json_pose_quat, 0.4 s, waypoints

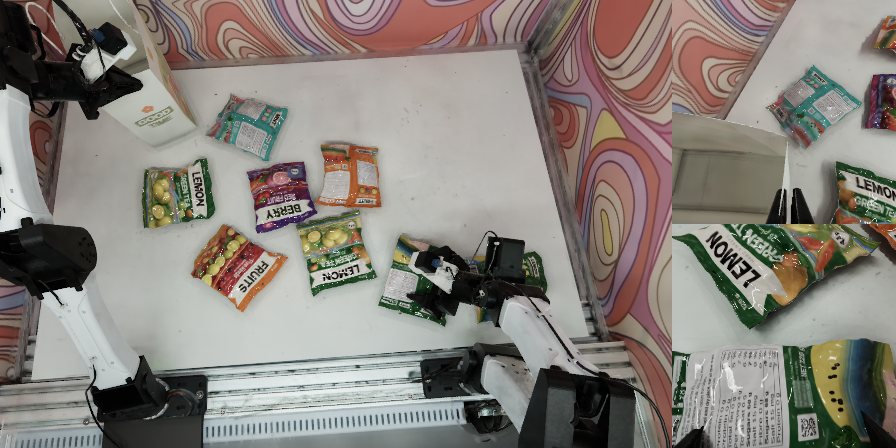R 192 -214 29, 35 70 -63, 89 -46 -2, 80. L 520 277 253, 42 -60 -68, -88 -44 -16, 3. Camera 31 -43 890, 31 -2 -95, -7 -100 0
{"right": {"position": [0.192, -0.214, 0.029], "rotation": [0.230, -0.773, -0.467, -0.364], "gripper": 0.080}, "left": {"position": [0.520, 0.277, 0.253], "rotation": [0.144, 0.762, -0.509, 0.372], "gripper": 0.003}}

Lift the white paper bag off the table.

{"right": {"position": [0.192, -0.212, 0.031], "rotation": [0.232, -0.768, -0.469, -0.369], "gripper": 0.078}, "left": {"position": [0.505, 0.270, 0.272], "rotation": [0.141, 0.746, -0.528, 0.382], "gripper": 0.000}}
